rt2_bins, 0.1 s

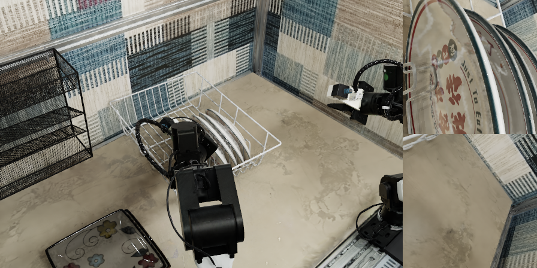R 267 -344 230, 91 9 -41, 37 -64 68, 22. L 435 -24 156, 55 -75 -36, -28 -57 77, 29. Camera -191 520 910, 57 -49 -66, -65 -76 1

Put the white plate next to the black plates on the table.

0 128 128 128 128 128 128 193 129 126 129 128 128 128 177
